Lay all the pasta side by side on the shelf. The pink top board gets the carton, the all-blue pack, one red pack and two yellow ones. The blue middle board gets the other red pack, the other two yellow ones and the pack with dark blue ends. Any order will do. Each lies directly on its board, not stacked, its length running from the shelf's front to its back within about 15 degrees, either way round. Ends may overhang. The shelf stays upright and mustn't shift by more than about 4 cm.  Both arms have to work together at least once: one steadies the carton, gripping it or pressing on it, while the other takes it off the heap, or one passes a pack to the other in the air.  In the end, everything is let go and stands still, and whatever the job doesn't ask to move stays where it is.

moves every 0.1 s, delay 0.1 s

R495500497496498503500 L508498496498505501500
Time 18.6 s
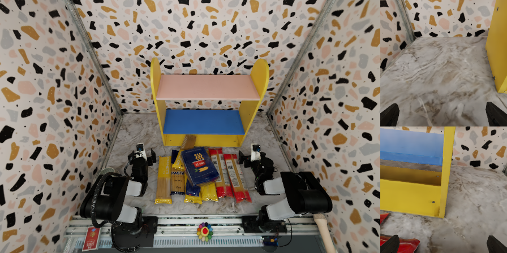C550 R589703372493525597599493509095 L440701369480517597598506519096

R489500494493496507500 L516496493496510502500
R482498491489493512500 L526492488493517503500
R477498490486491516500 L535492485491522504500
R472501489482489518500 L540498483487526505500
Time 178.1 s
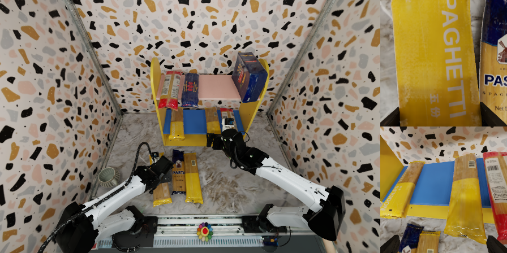C550 R535658365474542587595526516094 L469702332493583555599498516077

R498466485513499517500 L517438515521494489490
R498465485514499517500 L517438514521493489490
R498466485514498518500 L518439511520493489490
R498466481515497518500 L522433510521494488490
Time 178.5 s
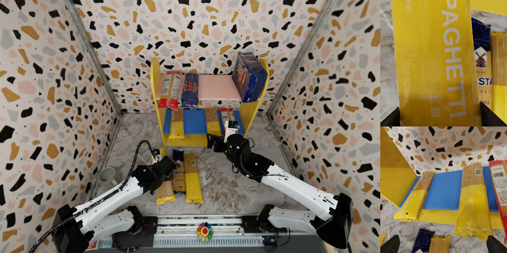C550 R534652361468531590592534521094 L474691332496577564598492516077

R500468485513498517500 L518439512520494488490
R500464484514498518500 L518439512520494487490
R500465482514498518500 L519439509520494487490
R500465478514497519500 L525433507521495486490
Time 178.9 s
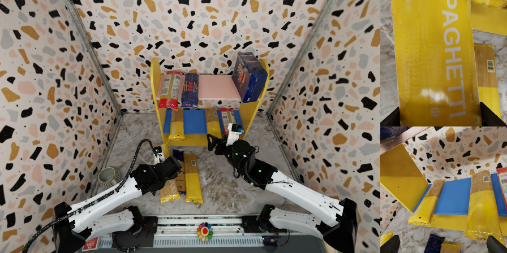C550 R533647357463518591587541527094 L479681332499570571598486515077

R501468483512498517500 L522439509520494486490
R503466482513498517500 L521439510520494485490
R504466480513497518500 L520439508520494485490
R505466476514496519500 L525433506521495484490
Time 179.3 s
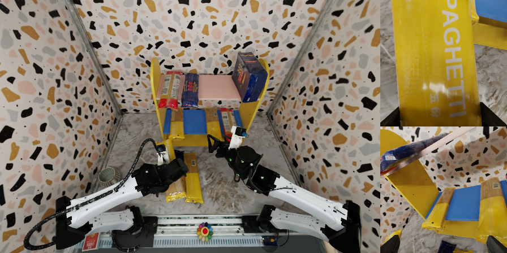C550 R532641352459506591581547534094 L486671331503563578597480512077

R506468480513497517500 L522438507519495484490
R508467479513497517500 L520437509519494483490
R509467477513496517500 L520436509519494483490
R510466472514495517500 L525431508520495483490
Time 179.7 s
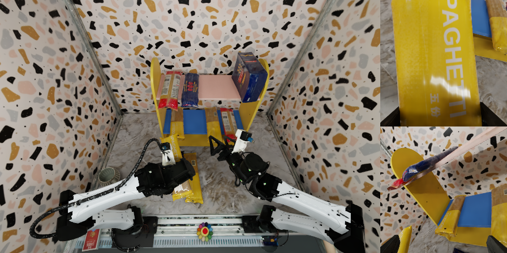C550 R532635347456493589574553541094 L494662331507555583596474509077

R509469477512496515500 L520437508518495483490
R511469476513496515500 L518435510517494482490
R513470474513496515500 L518433511517493482490
R515470469514495516500 L523427512518494481490
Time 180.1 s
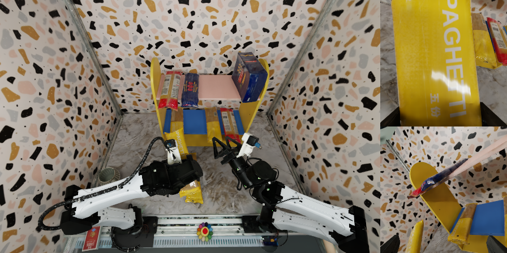C550 R533629341454480586567557549094 L501652333510548587595469506077

R514472474512496515500 L518435510517495482490
R516472474512496515500 L515435511516494482490
R516473472512496515500 L516432513516494483490
R518473467512495516500 L521424514517495482490
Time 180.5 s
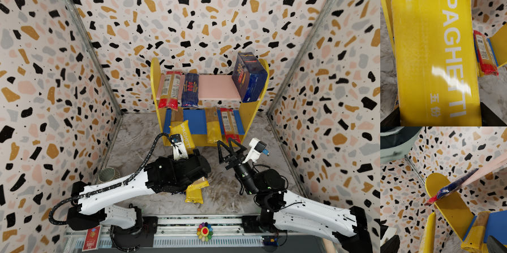C550 R535623333453466582558558557094 L508643335512542590593463505077

R517476474510496514500 L515433511516495483490
R513481480509498512500 L513432511516495483490
R508486483508498510500 L514430513515495483490
R504490481508497510500 L518423515516495481490
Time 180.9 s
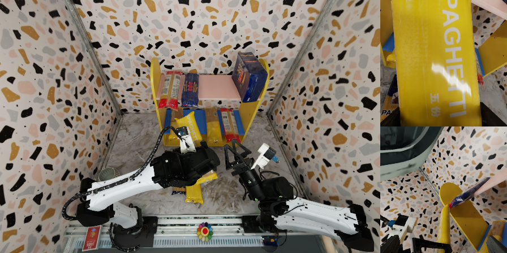C550 R538616326455454577548560564094 L515633338513535593591460503077

R503493486507498508500 L512432513514495482490
R495500491505499506500 L507436511514495482490
R489504495504499506500 L503439511513494483490
R485508495503499505500 L503438511513494483490
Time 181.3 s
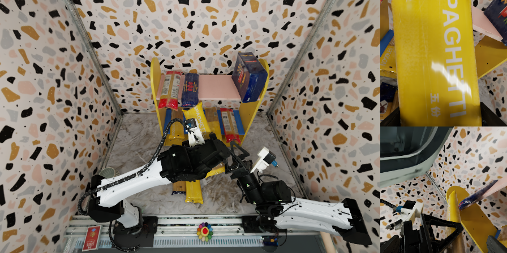C550 R534616324455450574545559567094 L522625341515531594590457500077

R490506495503499504500 L500441510512494482490
R493504494503498504500 L497446507511494480490
R490507493503497502500 L498448505510495476490
R487510493502496500500 L498449503510495474490
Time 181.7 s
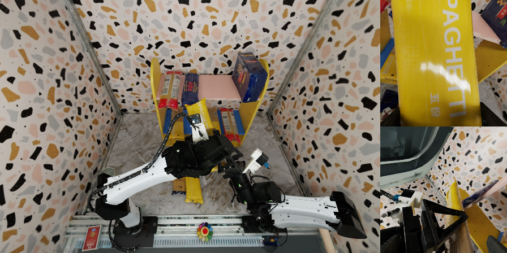C550 R532617325461447575544560566094 L522623343513529595593464499077

R486511493502495499500 L498450503510495474490
R485512493501495497500 L499451503510495473490
R484512493501494497500 L500450503509495471490
R481514493501494496500 L501451503509496471490
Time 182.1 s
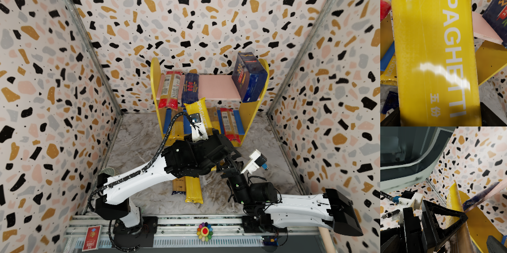C550 R531616325464444575542561566094 L521622343511529595594466499077

R480516494501494494500 L502455503509496472490
R480516494500494493500 L504463503508497476490
R491509495501496496500 L501481501505499489490
R500499493502496500500 L499493500
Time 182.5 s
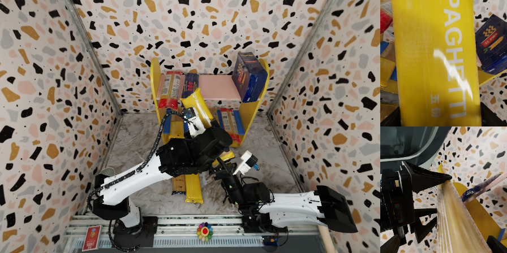C550 R525622326459448575546559566094 L522610345512518598582443501077

R501499493502496500500
R501499493502496500500 L500503499500502504490
R501499493502496501500 L501506499499502506490
R500499495501497501500 L503509499498502506490
